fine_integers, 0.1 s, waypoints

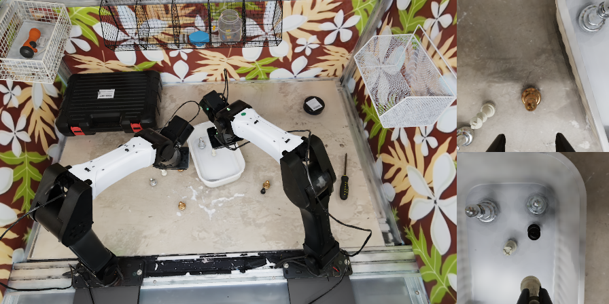R 386 -44 107, 31 9 -95, 28 -96 0, 10. L 324 111 87, 33 0 -95, -4 -100 -1, 40. Camera -111 -48 899, 50 -1 -87, -4 -100 -1
38556,-4397,10699,-30265,-4266,-5013,978,32435,11145,8714,-30926,714,-5177,4004

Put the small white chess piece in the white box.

38652,-4496,8431,-30226,-4236,-5146,0,32739,11149,7969,-30907,683,-5131,4032
